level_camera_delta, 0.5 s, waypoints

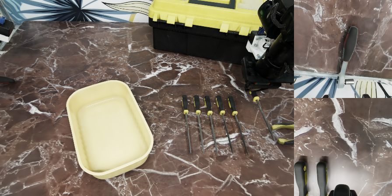R 262 410 361, 0 97 24, 100 1 -3, 14. L -455 354 459, -9 99 5, 2 6 -100, 35. Camera 481, -1 78 63, 100 1 0

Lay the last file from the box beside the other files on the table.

R500500500500501500486 L490506496496507501501
